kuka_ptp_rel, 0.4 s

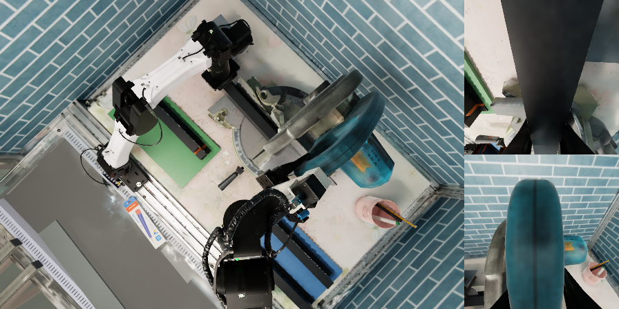R joints 49 94 110 -37 54 14, 379 -82 458, 97 -13 -23, -12 -99 4, 45. L joints -5 136 130 -84 7 -93, 451 235 113, -1 -11 -99, 100 -6 -1, 30. Camera 280 24 909, 3 4 -100, 70 -71 0

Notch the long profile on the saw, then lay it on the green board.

R: PTP_REL {A1 0.86, A2 -1.32, A3 -2.60, A4 1.12, A5 0.50, A6 0.67}
R: GRIP(15.0)
L: PTP_REL {A1 0.00, A2 -0.03, A3 -0.06, A4 0.05, A5 0.02, A6 0.00}
L: GRIP(0.0)
